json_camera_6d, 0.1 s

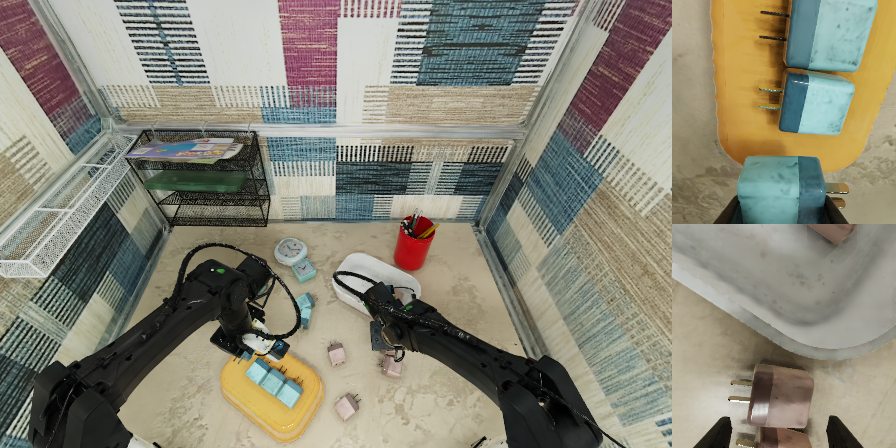R 139 290 793, 7 41 91, 100 -8 -4, 55. L -205 271 702, -3 71 70, -44 62 -65, 44. Camera 840, 1 -69 -73
{"right": {"position": [0.139, 0.290, 0.793], "rotation": [-0.059, -0.907, 0.417, 0.996, -0.082, -0.037], "gripper": 0.055}, "left": {"position": [-0.205, 0.271, 0.702], "rotation": [0.898, 0.330, -0.290, -0.438, 0.622, -0.650], "gripper": 0.044}}

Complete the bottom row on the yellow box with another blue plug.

{"right": {"position": [0.137, 0.288, 0.797], "rotation": [0.057, -0.937, 0.344, 0.997, 0.033, -0.074], "gripper": 0.056}, "left": {"position": [-0.212, 0.275, 0.697], "rotation": [0.858, 0.379, -0.346, -0.513, 0.609, -0.605], "gripper": 0.000}}
